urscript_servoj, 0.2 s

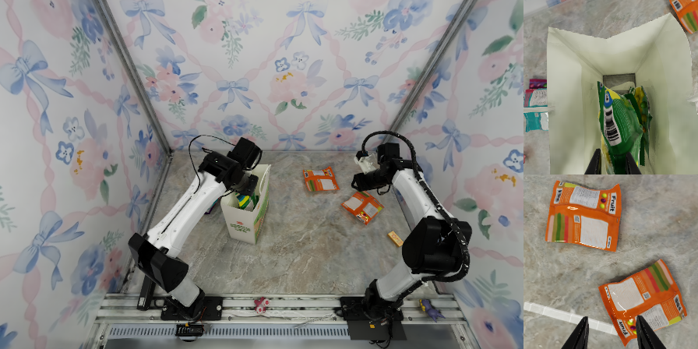R joints -6 97 87 -54 -11 -18, 408 -317 169, 42 14 -89, 25 -97 -4, 43. L joints -33 93 104 -75 -10 -10, 327 132 268, 45 -9 -89, -33 -94 -7, 20. Camera -116 78 887, 62 -1 -78, 0 -100 1
servoj([-0.1017, 1.6985, 1.5101, -0.9478, -0.1870, -0.3075]) # right
rq_move(138) # right
servoj([-0.5683, 1.6168, 1.8107, -1.3022, -0.1685, -0.1714]) # left
rq_move(200) # left

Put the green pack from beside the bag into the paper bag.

servoj([-0.1945, 1.9026, 1.5938, -1.0571, -0.1091, -0.6584]) # right
rq_move(135) # right
servoj([-0.5508, 1.6373, 1.6247, -1.1606, -0.1736, -0.1898]) # left
rq_move(208) # left
